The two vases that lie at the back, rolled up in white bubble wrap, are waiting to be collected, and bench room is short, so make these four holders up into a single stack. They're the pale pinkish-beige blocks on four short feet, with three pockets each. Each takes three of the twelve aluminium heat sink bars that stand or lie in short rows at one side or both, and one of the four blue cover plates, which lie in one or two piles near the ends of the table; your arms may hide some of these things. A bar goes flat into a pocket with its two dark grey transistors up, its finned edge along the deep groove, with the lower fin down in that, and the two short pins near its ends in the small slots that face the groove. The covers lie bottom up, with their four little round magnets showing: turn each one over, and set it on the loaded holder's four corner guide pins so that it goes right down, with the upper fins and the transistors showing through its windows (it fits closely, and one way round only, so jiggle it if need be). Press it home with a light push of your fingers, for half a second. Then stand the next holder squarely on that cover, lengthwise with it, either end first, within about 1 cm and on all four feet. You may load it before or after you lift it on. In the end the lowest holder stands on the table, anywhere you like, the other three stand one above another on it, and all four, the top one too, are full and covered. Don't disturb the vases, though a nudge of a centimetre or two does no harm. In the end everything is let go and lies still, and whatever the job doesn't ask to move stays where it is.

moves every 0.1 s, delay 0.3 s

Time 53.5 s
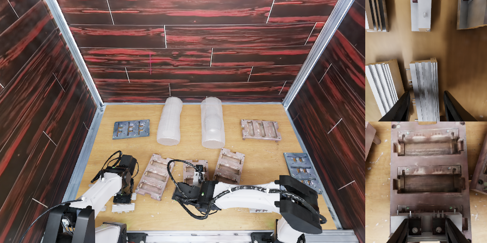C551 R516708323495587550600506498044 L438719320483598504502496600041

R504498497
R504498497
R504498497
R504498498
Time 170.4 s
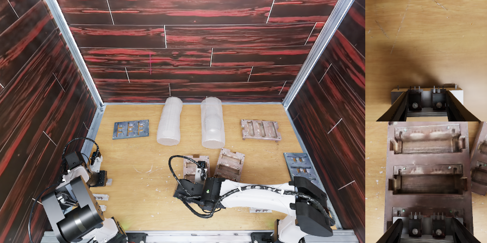C551 R517699323494586551600508499061 L406719341499594534600500503044

R500479500 L504489493497499498490
R500482500500500500500 L508478487495498496490
R506476498498498499500 L515465489496495496490
R510466497497497498500 L521453493499492498490
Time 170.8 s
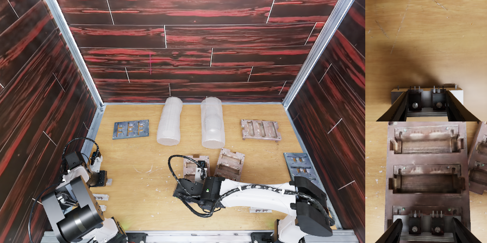C551 R517697323494586550600507499062 L406719341499594534600500503044

R531469499496495499500 L539450499503492501490
R552476500495495500500 L556454499504491501490
R574489500494494499500 L569461497503491500490
R580500498492493497500 L570467494503490500490
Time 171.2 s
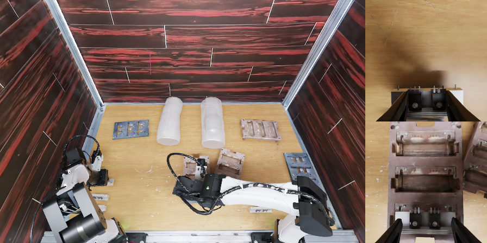C551 R518694323496588548600505500062 L411712339501595530600497506044

R577510497492491497500 L568469494503489499490
R573516497492489497500 L566467497505488500490
R571519498493488498500 L566462502507489500490
R567519501494487499500 L567460504509489499490
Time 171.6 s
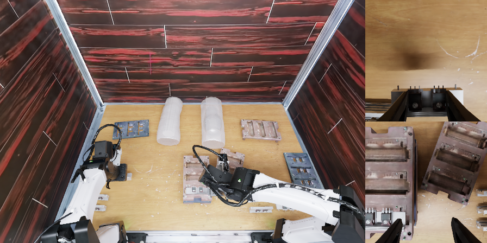C551 R542692324497590543600503500062 L436701340502594533600497502044

R561518505497490501500 L568463505508489499490
R556518507499493501500 L568466505508490498490
R539519507501495502500 L570470505508491498490
R525519507502496502500 L570472505508492498490
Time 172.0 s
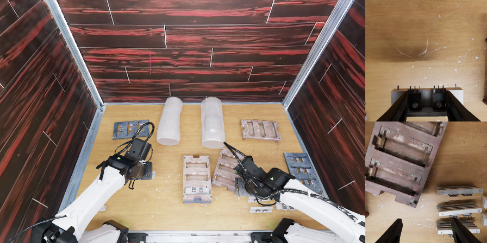C551 R569700324501594534600499500062 L464693339504593536600496498044

R507516504502495502500 L573476506508493498490
R500512503502496502500 L574479506508495498490
R496504504503496502500 L567484506508496497490
R496499505504498502500 L558488506508497497490
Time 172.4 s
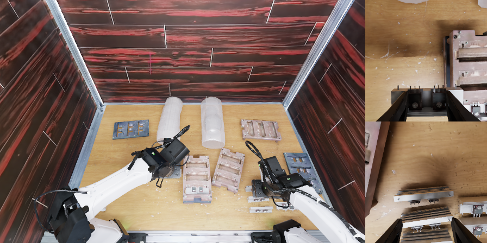C551 R585709324503596529600498496062 L491687338506592539600495497044

R495495506504498503500 L535495506507497497490
R495495505504499503500 L518500507507497498490
R496495504503499503500 L503502507506497499490
R496495504503499502500 L497504507505497500490
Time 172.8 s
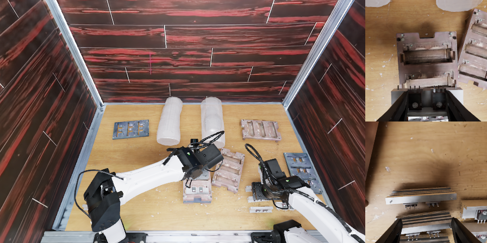C551 R586712324502596528600498499062 L516688338508591541600493495044

R497495503503499502500 L494506504504498501490
R498496503 L493506503504498502490
R499497502 L495500504504498501490
L497495506505498500490
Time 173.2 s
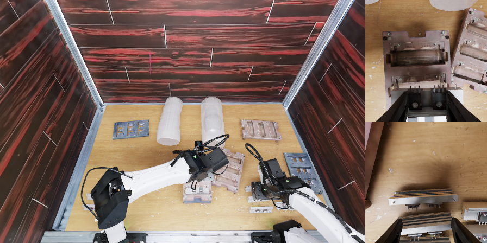C551 R585712324501596529600499499062 L519691338509590542600492496044

L498492506505499500490
L497492506505499500490
L496493505504499501490
L496493505504499501490
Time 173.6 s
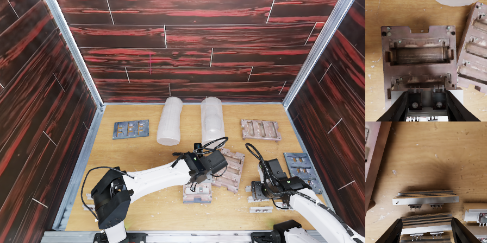C551 R585711325500595531600500500062 L518694337508590542600493497044

L496493504504499501490
L497493503
L498494502
L499495501
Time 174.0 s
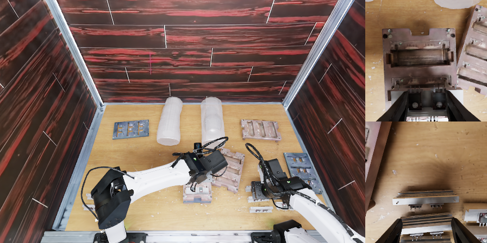C551 R585711325500595531600500500062 L518693338507590544600493497044

L500495500
L500495499
L500496499
L500496499
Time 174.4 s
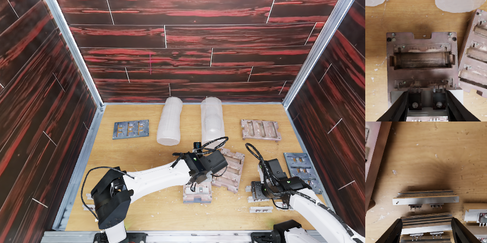C551 R585711325500595531600500500062 L517693339506589546600494498044

L500496500
L500498499
hold
hold
hold
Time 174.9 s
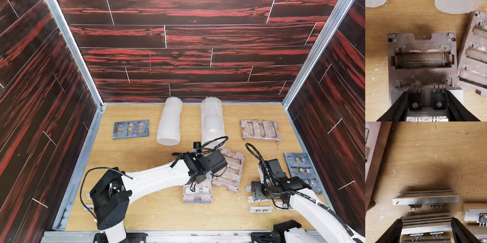C551 R585711325500595531600500500062 L517692339506589546600494498044

R500505502500498500500 L502505500
R500511503500496500500 L504511500499499499490
R499516503500497500500 L504513500
R499521500 L503514500
R499516502 L502516500
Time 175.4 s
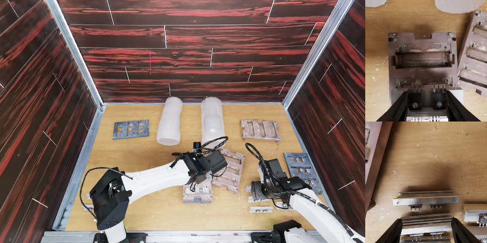C551 R585711325499595532600500501062 L517692339506589546600494498044

R499509506 L501516499
R499503513 L499515498
R499500518 L498514497
R498497523 L497512496
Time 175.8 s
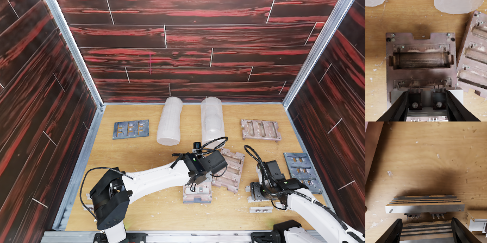C551 R585716326500595531600500502062 L517693339507588546600493498044

R497494526 L497509496
R497493522503499501500 L498507497
R498492518 L499505498
R498491513 L500504499
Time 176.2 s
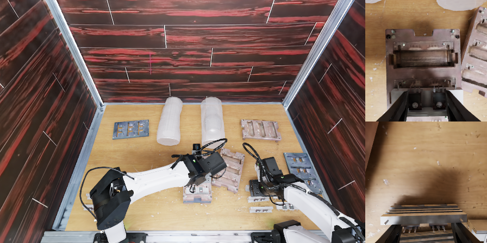C551 R585717329500596529600499502062 L516695338506589546600494498044

R498492511 L500505499
R498493510 L500504499
R499495506 L501503499
R500499505
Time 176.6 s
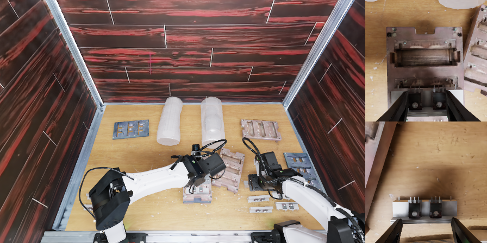C551 R585715335500595531600499503062 L516696338506589546600494498044

R500502505500500501500
R500504506
R499502506
R498501505
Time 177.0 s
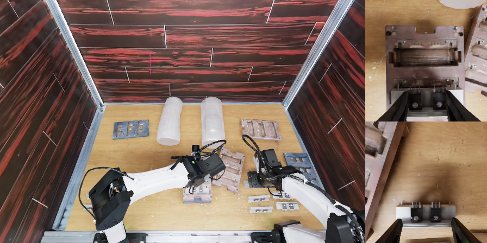C551 R585714337500595532600499503062 L516696338507589546600493499044

R499500503
R499500503
R499500502
R499500502
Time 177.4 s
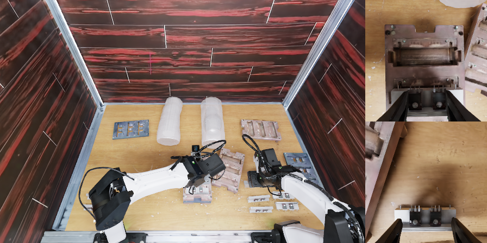C551 R585714338499595532600500503062 L516696338507589545600493499044

hold
hold
R499499502
hold
hold
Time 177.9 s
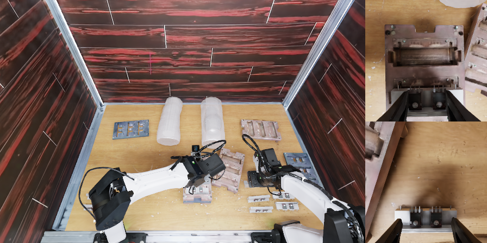C551 R584715338499595532600500503062 L516696338507589545600493499044

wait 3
R500503499 L500503500
R500506498 L500506500
R500509497 L500508500
R500511496 L500508500
R501514494 L500509500
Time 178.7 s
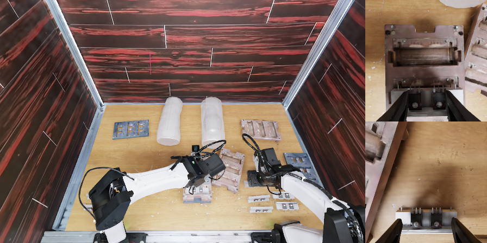C551 R584714339499595532600500503062 L516697338507589545600493499044

R502516492 L500510500
R502515493 L500510500
R502512493 L500508500
R501509493 L500507500
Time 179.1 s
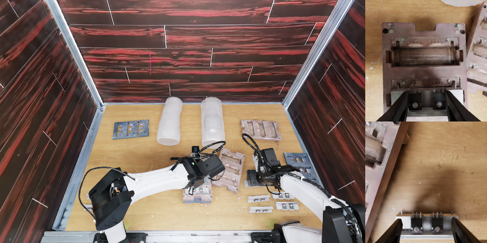C551 R584716340498594534600501503062 L516698338507589546600493498044

R501507493 L499506500
R502508492 L499506500
R502508491 L500506500
R502507492 L499506500
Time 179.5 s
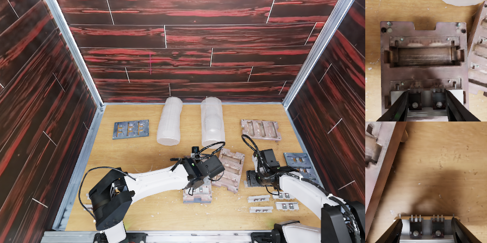C551 R584717340498594534600501503062 L516699338508589546600492498044

R501503496 L499506500
L500506500
L500506500
L500505500
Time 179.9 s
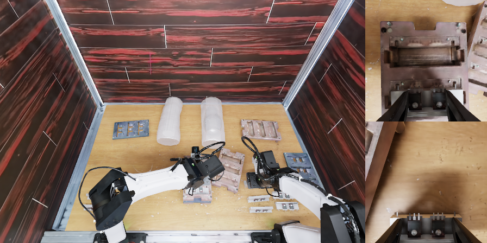C551 R584719338499595532600500503062 L516699338508588546600492498044

L499505500
L500505500
L500505500
L500505500
L500505500
L500505500
R500501499500500500460 L500503500500500501518
R500501499500500500460 L500501500500500501518
R500501498499500500460 L500500500500500501517
R500501499499500500460 L499497500
R500501499499500500460 L498488500
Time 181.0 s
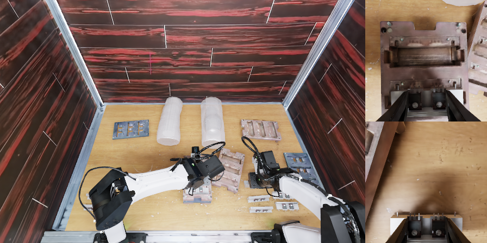C551 R584719338499594533600500503045 L516699338508588546600492498052

R500501499499500500460 L499479500500500500500
R502490489495501499490 L498479500
R505480480490501498490 L499481501500500500500
R503456486493504498490 L495472501500505501500
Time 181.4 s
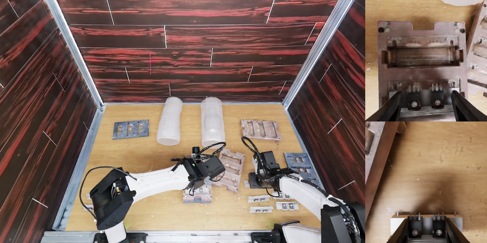C551 R584719338498594533600501503044 L517699338507588546600493498061

R500436499499508500490 L492460502500509502500
R476426516508509502490 L470459511502515502500
R456428522511509502490 L446462520504518501500
R435444521510507502490 L421470524505520502500
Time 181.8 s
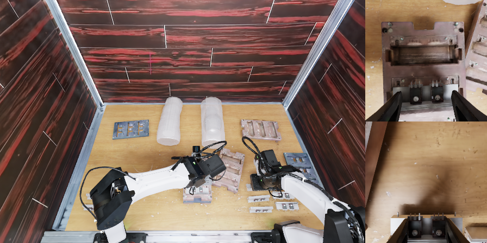C551 R585713334500597525600500501044 L516697337507590544600494496061

R428456523510508502490 L416478524506522503500
R425466523510509502490 L420484524506523502500
R423467525511509503490 L423487525506522502500
R420470527513509505490 L432486523506515501500
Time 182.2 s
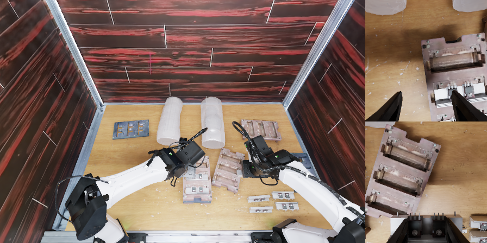C551 R568693341497594534600502502044 L497690343509590543599496487061

R418473529513508505490 L441485521507509501500
R421480527513506505490 L469486513507508500500
R424484526512505506490 L490487506506508499500
R446492520511504506490 L503486503506508499500
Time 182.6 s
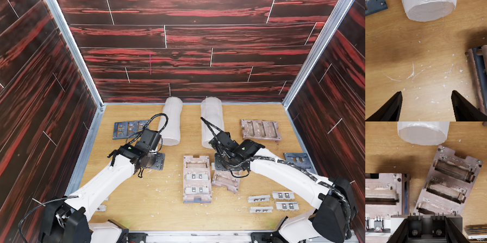C551 R541687346496592539600504501044 L468690352509590543598499481061

R464498516510504505490 L505485502506506498500
R484502512508503504490 L503485503506504498500
R491503511507503503490 L502485503506503498500
R496505508506502502490 L502487503505502499500
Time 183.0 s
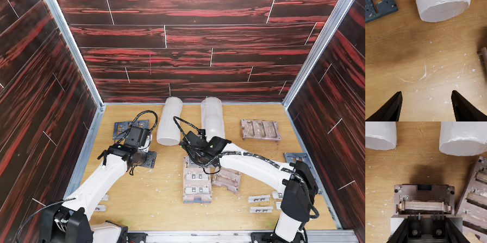C551 R519688350494590544600506501044 L462690353510590543597500477061

R499506506505502501490 L501491502503501499500
R498501507505502501490 L501495502
R496495508506502502490 L500496502
R494491509506501502490 L501497502
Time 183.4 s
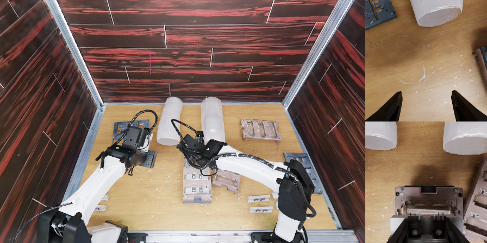C551 R517692351494589545600507500044 L463687353513588546596500474061

R495491509506501502490 L500496502
R495492508506501502490 L500497502
R495491508506501502490 L500497502
R496492507505501501490
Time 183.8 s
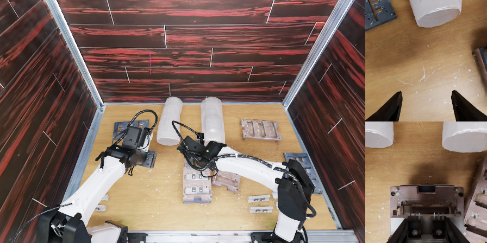C551 R518694350495589545600506500044 L463687353513588546596500473061

R497494504504501501490
R497495503
R497496502
R498497501
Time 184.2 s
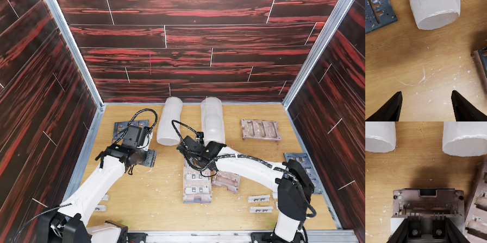C551 R517693352495588548600507499044 L463686354513587547596500473061

R499497501
R499497500
R499497500
R499497500
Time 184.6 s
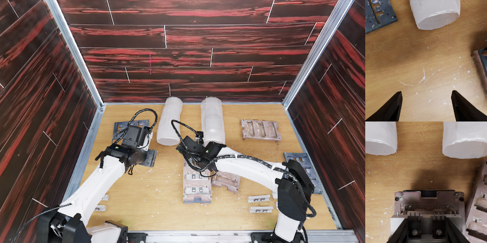C551 R517692352495587549600507499044 L463686354513587547596500473061

R499498500
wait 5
R499505500
R498509501
R498510501
R499512500
R500515499
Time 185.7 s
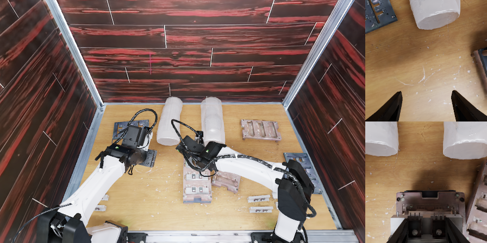C551 R516692353494587550600508499044 L463686354513587547596500473061

R501517499
R503519498498500498490
R505518496498500497490
R506517495498500497490
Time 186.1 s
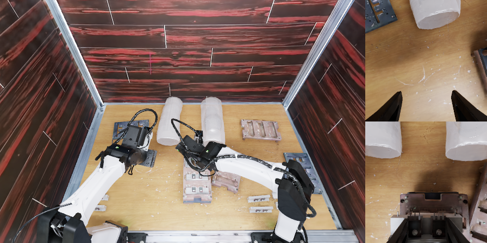C551 R515692353492586551600510499044 L463686354513587547596500473061

R507515494498500497490
R508513495
R507510496
R506508497
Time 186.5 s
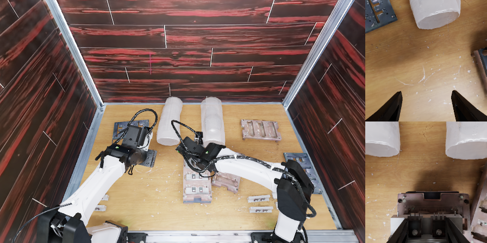C551 R516694353493586550600509499044 L463686354513587547596500473061

R505506498
R505506498
R505505497
R505505498
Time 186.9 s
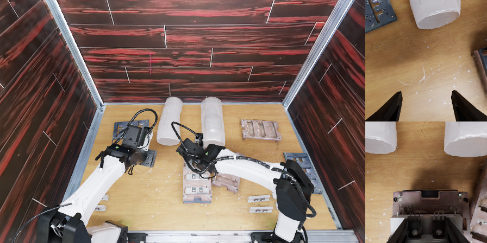C551 R516695352494587550600508499044 L463686354513587547596500473061

R504504498
R502500499
R502499500
R501498499
R501498499
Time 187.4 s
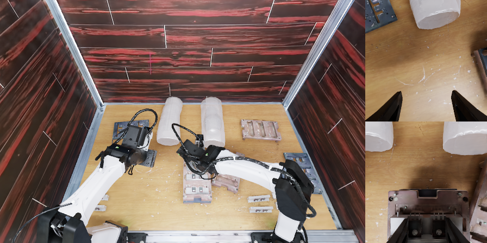C551 R517697352495587549600507499044 L463686354513587547596500473061

R501498499
hold
hold
hold
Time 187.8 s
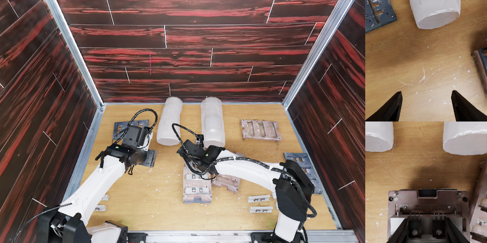C551 R517697352494587550600507499044 L463686354513587547596500473061

hold
R501504500
R501507500
R501508501
R500510501
R499512501
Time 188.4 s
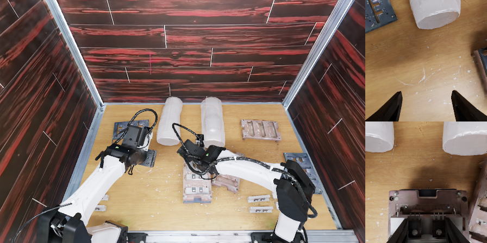C551 R517696352494587550600507499044 L463686354513587547596500473061

R499512501
R499510500
R500509500
R500508500
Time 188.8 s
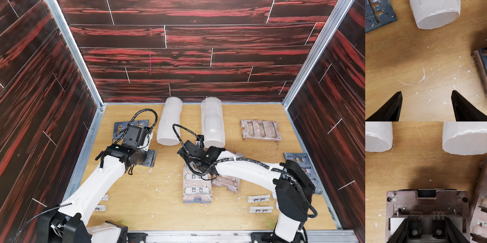C551 R518698352494586550600507499044 L463686354513587547596500473061

R500508500
R500508500
R500507500
R499507500
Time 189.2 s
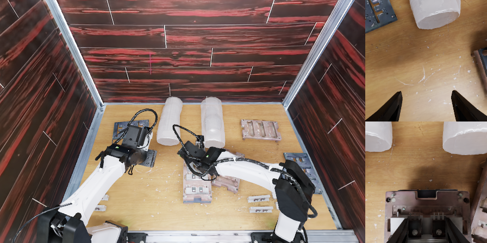C551 R518698352494586550600508499044 L463686354513587547596500473061

R499506499
R499506499
R499506499
R500506500
R499506500
R499506499
R500503499499499500519
R501501500498499500519
R500500500499499500518
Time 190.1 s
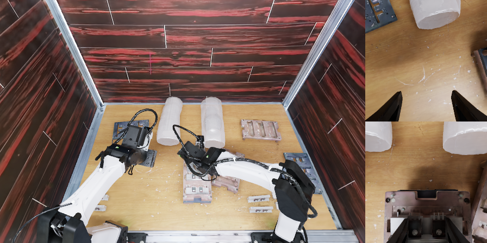C551 R518698352494586551600508499044 L463686354513587547596500473061

R501497499
R501488499
R501478499
R502479499
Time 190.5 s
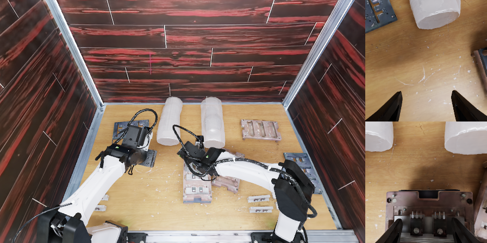C551 R517699352493586550600509499062 L463686354513587547596500473061

R501482500
R505476499499496498500
R507464499499492498500
R529461501501486498500
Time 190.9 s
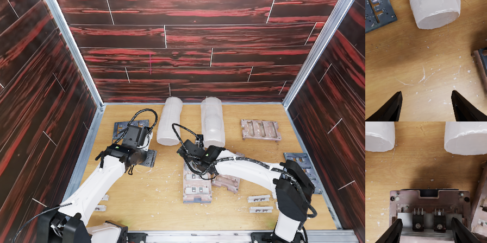C551 R517697351493587549600508499062 L463686354513587547596500473061

R551464502502482498500
R575471499503479497500
R580476498503477497500
R577482498504477497500
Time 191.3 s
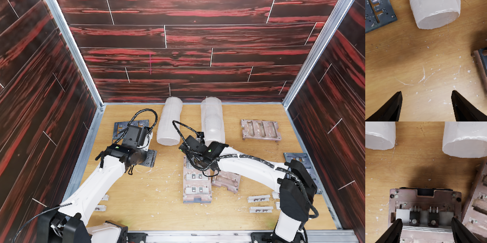C551 R522693352493588546600505505062 L463686354513587547596500473061

R574486499504478497500
R564487502505485498500
R555486503505490499500
R529487503505492500500
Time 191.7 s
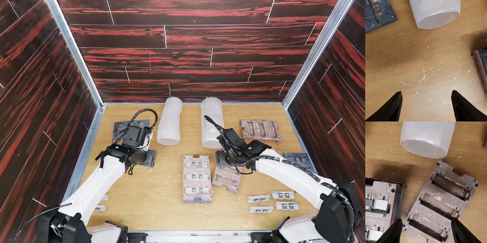C551 R551689352491590544599502517062 L463686354513587547596500473061

R509488500504492501500
R496489499504492501500
R495489499504494501500
R497489499504496501500
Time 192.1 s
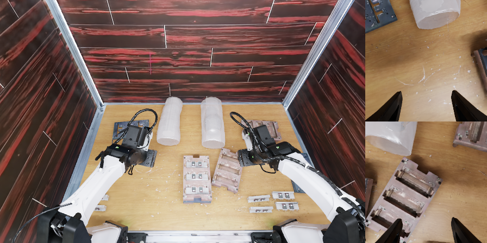C551 R570688353492589544598500519062 L463686354513587547596500473061

R497489499504496501500
R498490500504497501500
R498493500503498501500
R499497501
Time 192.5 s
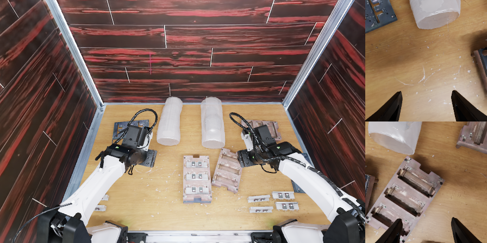C551 R570688353490589544597500523062 L463686354513587547596500473061

hold
hold
hold
L502490500500508502500
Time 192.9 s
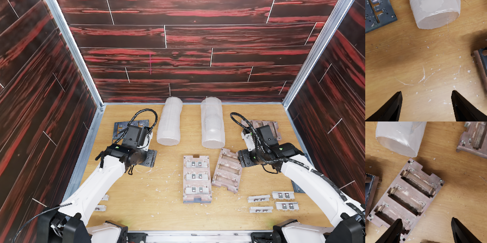C551 R569686353488588546597500526062 L463686354513587547596500473061

L503480500500515504500
L491487521500526509461
L477502540500535514461
L463525552496539518479
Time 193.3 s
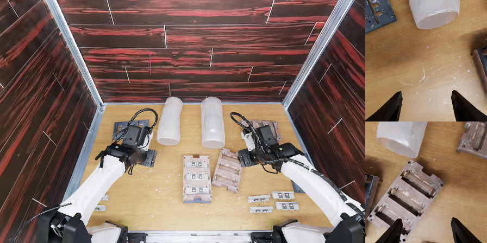C551 R569686353488588547597500526062 L464685354514587546596500471061

L462536552494543519500
L465534551494545517500
L466531551494546516500
L466530550494546515500
